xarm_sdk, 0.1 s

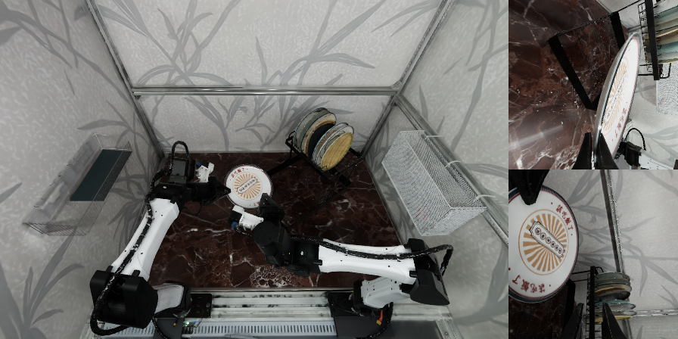R 242 24 322, 99 12 -11, 14 -22 96, 18. L 315 152 257, 41 -70 -59, -1 -65 76, 4. Camera -115 58 897, 64 0 -77, -1 -100 0
right.set_servo_cartesian([241.9, 23.7, 321.9, 96.8, -13.7, 95.4])
right.set_gripper_position(159)
left.set_servo_cartesian([314.9, 152.2, 257.5, 128.1, -15.8, 18.2])
left.set_gripper_position(39)

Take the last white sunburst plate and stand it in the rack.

right.set_servo_cartesian([231.8, 50.2, 309.4, 97.8, -5.1, 99.4])
left.set_servo_cartesian([334.6, 154.3, 297.9, 125.4, -18.5, 21.2])
left.set_gripper_position(0)
